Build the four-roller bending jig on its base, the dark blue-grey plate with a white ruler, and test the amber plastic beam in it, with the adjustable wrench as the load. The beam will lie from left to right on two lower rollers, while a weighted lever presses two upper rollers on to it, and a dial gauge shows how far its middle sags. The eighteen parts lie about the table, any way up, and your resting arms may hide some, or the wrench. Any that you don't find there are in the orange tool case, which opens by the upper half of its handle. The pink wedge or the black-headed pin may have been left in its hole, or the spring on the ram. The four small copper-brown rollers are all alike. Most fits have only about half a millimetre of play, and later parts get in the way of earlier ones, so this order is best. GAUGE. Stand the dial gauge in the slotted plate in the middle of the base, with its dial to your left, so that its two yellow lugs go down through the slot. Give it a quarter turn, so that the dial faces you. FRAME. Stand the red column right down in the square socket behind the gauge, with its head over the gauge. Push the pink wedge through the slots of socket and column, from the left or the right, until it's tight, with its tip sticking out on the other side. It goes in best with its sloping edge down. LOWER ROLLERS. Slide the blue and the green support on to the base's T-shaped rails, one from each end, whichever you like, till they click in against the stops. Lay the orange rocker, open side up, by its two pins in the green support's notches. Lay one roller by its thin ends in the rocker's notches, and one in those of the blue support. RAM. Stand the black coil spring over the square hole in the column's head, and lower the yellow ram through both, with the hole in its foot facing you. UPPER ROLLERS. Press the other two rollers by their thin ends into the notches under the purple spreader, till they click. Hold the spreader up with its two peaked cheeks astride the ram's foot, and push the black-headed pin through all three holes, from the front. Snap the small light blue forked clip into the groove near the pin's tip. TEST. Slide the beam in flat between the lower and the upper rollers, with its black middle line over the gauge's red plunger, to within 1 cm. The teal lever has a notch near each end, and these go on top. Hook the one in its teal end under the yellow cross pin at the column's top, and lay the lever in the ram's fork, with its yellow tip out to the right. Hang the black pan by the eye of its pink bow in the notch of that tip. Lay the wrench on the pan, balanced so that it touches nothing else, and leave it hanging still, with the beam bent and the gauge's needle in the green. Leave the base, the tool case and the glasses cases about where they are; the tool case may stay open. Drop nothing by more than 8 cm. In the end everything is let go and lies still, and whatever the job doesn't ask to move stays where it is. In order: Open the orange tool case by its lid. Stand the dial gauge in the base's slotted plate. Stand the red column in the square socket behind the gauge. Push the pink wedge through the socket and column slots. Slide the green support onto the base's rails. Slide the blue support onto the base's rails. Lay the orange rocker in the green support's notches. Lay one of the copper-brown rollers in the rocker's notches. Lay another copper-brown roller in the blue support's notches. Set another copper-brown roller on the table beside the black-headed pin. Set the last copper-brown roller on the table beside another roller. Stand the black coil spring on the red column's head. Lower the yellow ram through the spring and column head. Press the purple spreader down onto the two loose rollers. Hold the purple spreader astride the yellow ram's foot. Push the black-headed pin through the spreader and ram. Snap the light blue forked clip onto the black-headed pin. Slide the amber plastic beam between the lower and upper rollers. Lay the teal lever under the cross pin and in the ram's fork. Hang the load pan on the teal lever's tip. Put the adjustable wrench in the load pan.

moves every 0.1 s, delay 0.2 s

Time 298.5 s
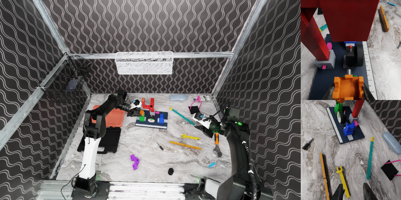C548 R561664348446566553549473583029 L479695389587549490488500401036

L499508501
L498508501
L499509500
L500509500
L500509500
L500509500
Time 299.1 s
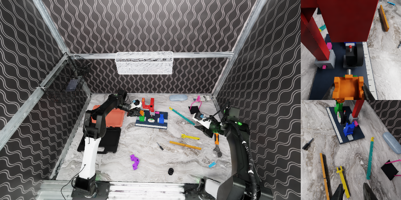C548 R561664348446566553549473583029 L479695389587549489488501401036

L500509500
L500508500
L500508500
L500507500
L499505499498499500490
L499502499
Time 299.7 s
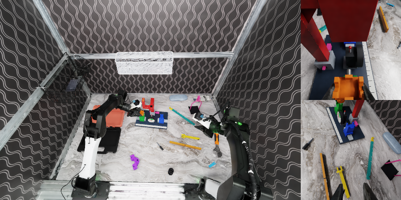C548 R561664348446566553549473583029 L480695389587547489487500401036

L500499499499499501490
L500496499
L500492499500499502490
L500489498
L501487498
L501485499
L500485499
L500485500
